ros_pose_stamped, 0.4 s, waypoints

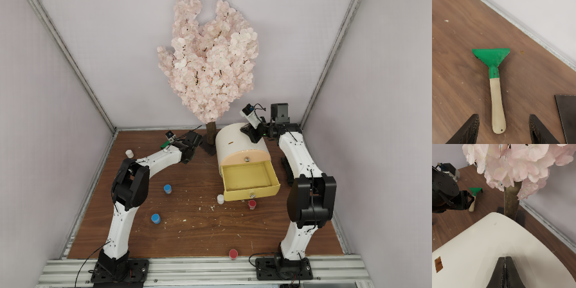R 481 -181 265, 54 67 -51, 79 -62 3, 0. L 523 132 83, 65 40 -64, 63 -75 18, 56. Camera -121 -76 890, 64 2 -77, -1 -100 -3
right_pose: {position: {x: 0.4810, y: -0.1808, z: 0.2650}, orientation: {x: -0.778, y: -0.386, z: -0.449, w: 0.207}}
right_gripper: {position: 0.0000}
left_pose: {position: {x: 0.5227, y: 0.1323, z: 0.0829}, orientation: {x: -0.838, y: -0.345, z: -0.418, w: 0.066}}
left_gripper: {position: 0.0562}

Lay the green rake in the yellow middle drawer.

right_pose: {position: {x: 0.4793, y: -0.1817, z: 0.2522}, orientation: {x: -0.792, y: -0.380, z: -0.429, w: 0.211}}
left_pose: {position: {x: 0.5431, y: 0.1535, z: 0.0709}, orientation: {x: -0.833, y: -0.380, z: -0.388, w: 0.103}}
left_gripper: {position: 0.0559}
